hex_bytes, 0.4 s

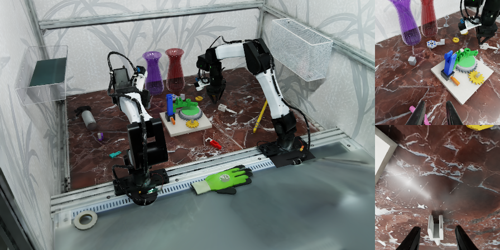R 144 810 1298, 9 99 -6, 47 1 88, 42. L -171 642 1054, 29 47 83, 95 0 -33, 26. Camera 861, 0 60 80, 100 0 0

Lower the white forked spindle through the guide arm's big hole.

7F77FF80F8007EC7FB8F7800800800800800800B85
